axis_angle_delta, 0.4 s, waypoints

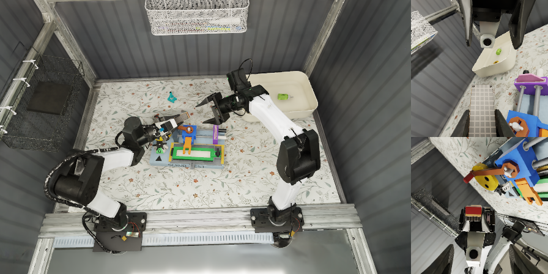R 341 -31 237, 6 85 -53, -67 -36 -65, 64. L 348 65 194, 52 -85 -5, -69 -39 -61, 25. Camera -182 -48 959, 50 1 -86, -3 -100 -3

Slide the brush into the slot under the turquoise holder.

right rotation: 0.12 0.95 0.29 0.6; gripper: 6.4
left position: -1.3 -0.5 0.5; rotation: 0.25 -0.86 -0.45 3.4; gripper: 0.0
